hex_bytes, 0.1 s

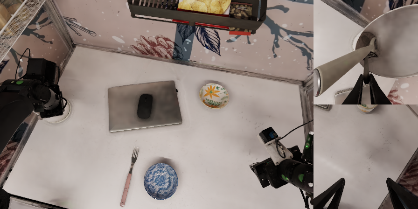R 337 606 99, -2 92 39, 91 -14 39, 86. L -363 628 303, -25 93 29, -20 -34 92, 12. Camera 758, 0 90 43, 100 0 0

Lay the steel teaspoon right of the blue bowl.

8008008008008008000027EF8177CF85779D7D1FFF
